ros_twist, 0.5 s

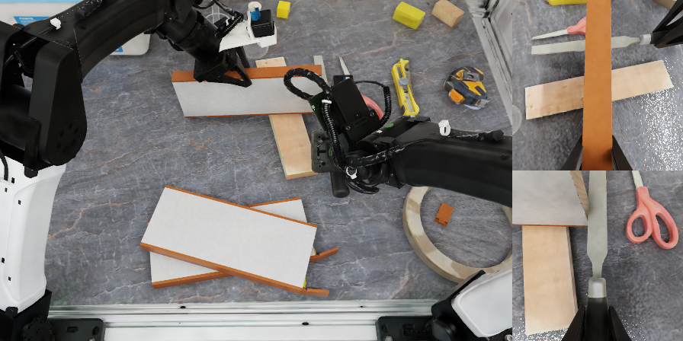R 312 -160 59, 59 1 -81, 3 -100 1, 20. L 425 -5 115, -1 -64 -77, -100 3 -1, 22. Camera -119 -8 727, 50 -2 -87, -1 -100 2

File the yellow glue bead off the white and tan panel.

right_twist: {linear: {x: 0.024, y: -0.020, z: -0.014}, angular: {x: -0.03, y: -0.04, z: -0.04}}
right_gripper: {position: 0.000}
left_twist: {linear: {x: 0.000, y: 0.000, z: 0.000}, angular: {x: 0.00, y: -0.01, z: 0.00}}
left_gripper: {position: 0.000}
